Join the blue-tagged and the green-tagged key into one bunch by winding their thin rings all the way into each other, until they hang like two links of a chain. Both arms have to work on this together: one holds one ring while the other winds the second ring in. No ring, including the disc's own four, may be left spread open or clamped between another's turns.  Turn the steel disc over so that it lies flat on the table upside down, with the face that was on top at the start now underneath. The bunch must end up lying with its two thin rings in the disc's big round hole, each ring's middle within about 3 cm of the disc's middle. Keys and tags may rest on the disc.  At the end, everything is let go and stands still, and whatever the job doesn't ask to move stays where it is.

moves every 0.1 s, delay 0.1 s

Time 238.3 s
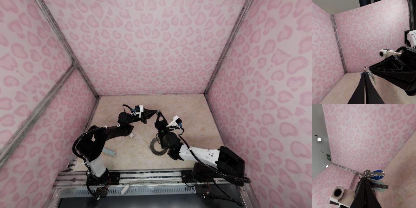C550 R504644353484482597526594522001 L501644357594469512517517403002

R502492500502501496500
R502492501502501497500
R502492501502501497500
R501492501
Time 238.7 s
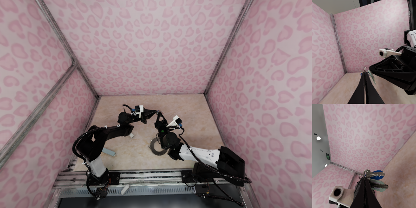C550 R504644353484482597529593522001 L501644357595469511517517403002

R501492501
R501493501
R501494500
R501495500 L501502500
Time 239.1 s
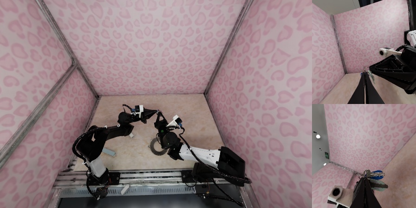C550 R504643353484482597531592522001 L501644357594469511517518403002

R501495500501500503500 L501502500
R501495500501500503500 L501502500
R501495501501500503500 L501502500
R502495501501500503500 L501502500
R501495500501500503500
R501495500501500504500 L501502500
R501495500501500504500
R501495500501500504500 L501502500
R501496501500498511500
R501497501499497518500
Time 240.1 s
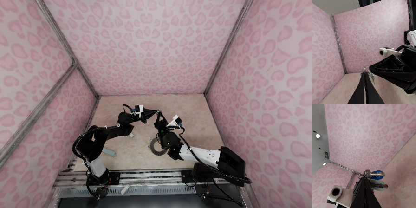C550 R504643353484482597532592522001 L501644357594469511517518403002

R500498501498495525500
R500499501497495529500
R499499500497494532500
R499500500497494533500
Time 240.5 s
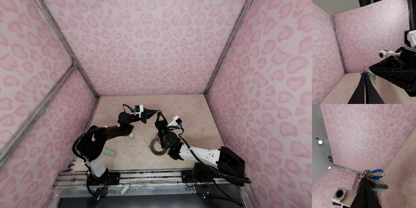C550 R504643353484483597514597520001 L501644357594469511517517403002

R499500500497493534500
R499501500497493534500
R498502500497493533500
R498503500497493533500
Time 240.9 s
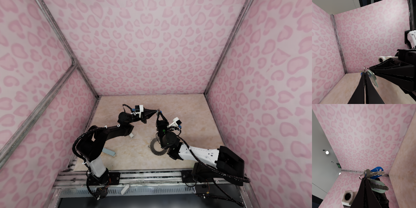C550 R504643353484482597487598516001 L501644357594469512518517403002

R498504499497493533500
R498505499496492533500 L501501499
R498505499496492532500 L501501498
R498506499496492532500 L501501498
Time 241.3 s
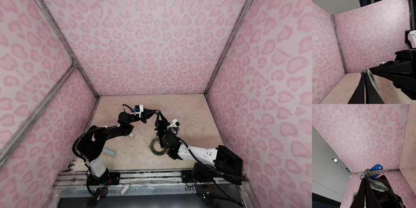C550 R504643353484481597461591512001 L501644357594469512518517403002

R498506499497494524500 L501501499
R499506499498496517500
R499505499499497511500
R499506499500497508500
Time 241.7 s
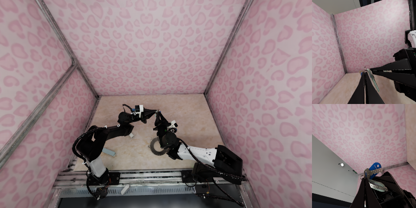C550 R504643353485481597447584508001 L501644357594469512518517403002

R499506499500498506500
R499505498500498505500
R499505499500498505500
R499505499500498504500
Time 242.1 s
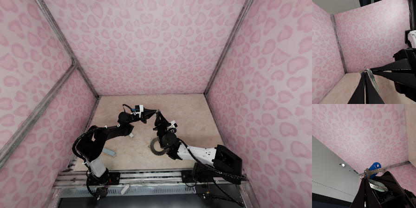C550 R504643353485480597445583508001 L501644357594469512518517403002

R499505499500498504500
R499505498499498504500
R499505498499498504500
R499505499499498504500
R499505499500498504500
R499507499500498504500
R500509498500498504500
R500509499499498504500
R499509499499498503500
R499508499499498503500
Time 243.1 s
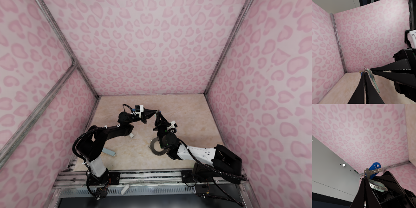C550 R504643353485480597445583508001 L501644357595470511517517403002

R499508499499498503500
R499508499499498503500
R499508499499498503500
R499507499
R499507500
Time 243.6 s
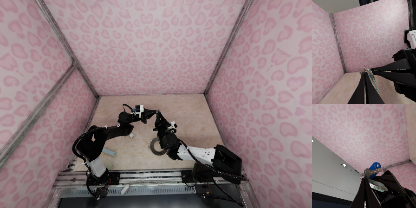C550 R504644353484479597442581508001 L501644357595470511516517403002

R499507500
R498507500
R498506500
R498506500
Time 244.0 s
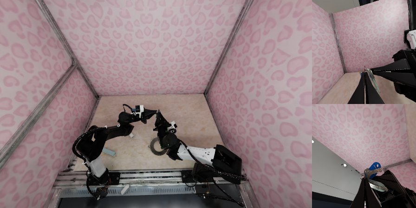C550 R504644353484479596442581508001 L501644357595470511516517403002

R498507500
R498506501
R498506500
R498506500
R500508501
R502509501
R501509501
R501508501
R501508501
R501508501
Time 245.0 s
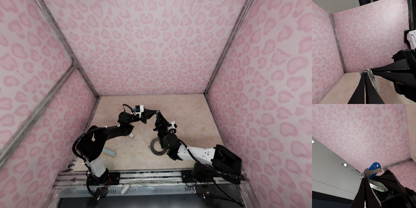C550 R504644353483478596441580508001 L501644357595470511517517403002

R501508501
R501508501
R501508501
R501508501
R501508501
R501508501
R501508501
R501508501
R501508501
R501508501 L499500500500500500514
R501508501 L499500500501499500509
R501508501 L500500499501500500505
